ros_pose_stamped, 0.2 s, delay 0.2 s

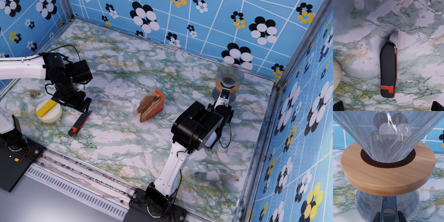R 495 -381 66, 97 8 -25, 8 -100 1, 14. L 199 140 109, -1 1 -100, 0 -100 -1, 92. Camera -190 -422 1011, 49 21 -85, 40 -92 0
right_pose: {position: {x: 0.4951, y: -0.3808, z: 0.0658}, orientation: {x: -0.789, y: -0.033, z: -0.613, w: 0.023}}
right_gripper: {position: 0.0144}
left_pose: {position: {x: 0.1991, y: 0.1402, z: 0.1090}, orientation: {x: -1.000, y: 0.002, z: 0.007, w: 0.004}}
left_gripper: {position: 0.0920}

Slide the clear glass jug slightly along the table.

right_pose: {position: {x: 0.4881, y: -0.3657, z: 0.0668}, orientation: {x: -0.792, y: -0.017, z: -0.611, w: 0.013}}
right_gripper: {position: 0.0078}
left_pose: {position: {x: 0.1990, y: 0.1403, z: 0.1089}, orientation: {x: -1.000, y: 0.002, z: 0.007, w: 0.005}}
left_gripper: {position: 0.0924}
